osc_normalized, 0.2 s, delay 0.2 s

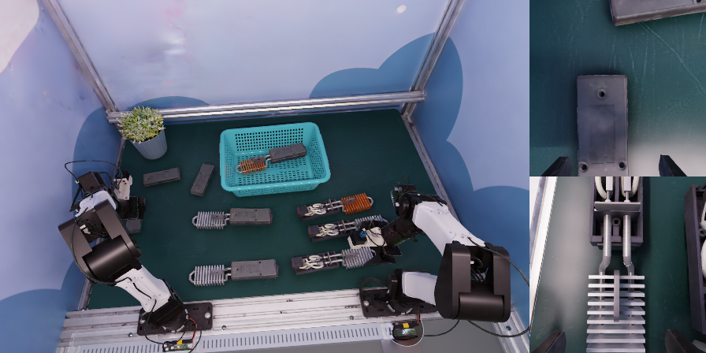R 133 -235 60, -5 52 -85, 99 11 1, 74. L 330 465 53, 46 -2 -89, 0 -100 2, 65. Camera -193 48 936, 57 -1 -82, -7 -100 -3

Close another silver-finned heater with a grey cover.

[0.000, 0.000, 0.000, 0.000, 0.000, 0.000, -0.64, -0.004, 0.000, -0.003, 0.007, -0.001, -0.002, -0.44]
